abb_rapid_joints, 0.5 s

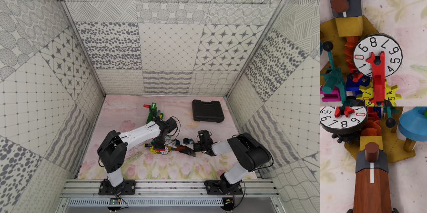R joints 21 96 23 21 -49 -44, 223 -84 23, 10 85 -51, 99 -12 -1, 32. L joints -50 100 79 -68 -1 48, 208 64 105, 1 0 -100, -99 13 -1, 20. Camera -116 76 888, 64 -1 -77, 0 -100 2
T_ROB_R: MoveAbsJ [21.0,95.6,22.6,21.0,-49.4,-44.5], vmax, fine, tool0;
T_ROB_R: g_MoveTo 32.1;
T_ROB_L: MoveAbsJ [-50.1,100.4,78.5,-67.6,-1.5,47.9], vmax, fine, tool0;
T_ROB_L: g_MoveTo 20.5;

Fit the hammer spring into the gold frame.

T_ROB_R: MoveAbsJ [21.0,95.6,22.6,21.0,-49.4,-44.6], vmax, fine, tool0;
T_ROB_R: g_MoveTo 0.0;
T_ROB_L: MoveAbsJ [-40.6,105.5,87.8,-70.6,-7.4,84.5], vmax, fine, tool0;
T_ROB_L: g_MoveTo 32.3;
